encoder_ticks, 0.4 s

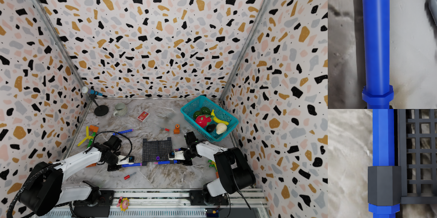R joints 18 87 35 -31 -29 -74, 195 -156 14, -4 49 -87, 100 7 -1, 16. L joints -24 76 33 -43 11 60, 165 196 23, 0 -21 -98, -100 -8 1, 15. Camera -114 -55 889, 64 -1 -76, 0 -100 1
2254,3038,2446,1698,1722,1207,16,1773,2908,2426,1558,2171,2735,15

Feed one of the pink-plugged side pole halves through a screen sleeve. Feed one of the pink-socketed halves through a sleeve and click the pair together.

2254,3038,2446,1698,1722,1207,0,1767,2921,2433,1560,2170,2728,0
